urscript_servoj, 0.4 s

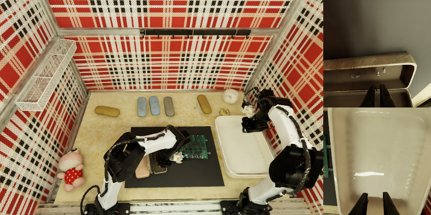R joints -12 92 86 -74 -2 -17, 314 -361 174, 16 2 -99, 9 -100 0, 20. L joints -53 115 82 -71 -10 35, 212 73 45, -2 29 -96, -100 -1 2, 9. Camera -128 80 895, 64 -3 -77, -2 -100 1
servoj([-0.2180, 1.6124, 1.4928, -1.2993, -0.0434, -0.3050]) # right
rq_move(201) # right
servoj([-0.9187, 2.0077, 1.4365, -1.2453, -0.1742, 0.6106]) # left
rq_move(230) # left

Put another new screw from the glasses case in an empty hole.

rq_move(200) # right
servoj([-0.9097, 2.0109, 1.3826, -1.1787, -0.1747, 0.6186]) # left
rq_move(231) # left
